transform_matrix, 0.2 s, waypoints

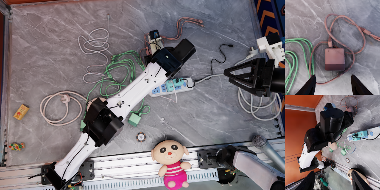R 254 -246 302, 33 75 -57, -13 -56 -82, 60. L 420 -74 55, 54 15 -83, 22 -97 -3, 59. Camera 139 5 768, 18 -2 -98, -9 -100 0
right matrix: 0.935 -0.131 0.329 0.254 -0.344 -0.558 0.755 -0.246 0.085 -0.819 -0.567 0.302; gripper: 0.060
left matrix: 0.812 0.222 0.540 0.420 0.168 -0.975 0.148 -0.074 0.559 -0.029 -0.828 0.055; gripper: 0.059

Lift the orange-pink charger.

right matrix: 0.936 -0.131 0.328 0.254 -0.343 -0.559 0.755 -0.246 0.084 -0.819 -0.568 0.302
left matrix: 0.809 0.223 0.543 0.435 0.180 -0.975 0.131 -0.075 0.559 -0.008 -0.829 0.043; gripper: 0.060
